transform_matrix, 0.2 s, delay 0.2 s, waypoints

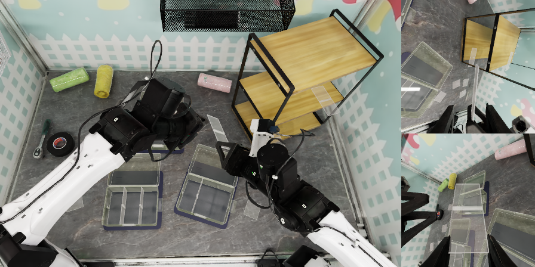R 284 -100 250, 74 51 -45, 11 -74 -66, 43. L 326 -28 280, 39 -60 -70, 36 -60 72, 39. Camera -5 -3 863, 47 -5 -88, -2 -100 4
right matrix: 0.667 0.110 0.736 0.284 -0.438 -0.742 0.508 -0.100 0.602 -0.662 -0.447 0.250; gripper: 0.043
left matrix: 0.847 0.357 0.394 0.326 0.531 -0.600 -0.598 -0.028 0.023 0.716 -0.698 0.280; gripper: 0.039

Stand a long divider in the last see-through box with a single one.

right matrix: 0.651 0.146 0.745 0.286 -0.453 -0.712 0.536 -0.095 0.609 -0.686 -0.397 0.265; gripper: 0.000
left matrix: 0.848 0.354 0.394 0.326 0.529 -0.603 -0.597 -0.027 0.026 0.715 -0.699 0.281; gripper: 0.040
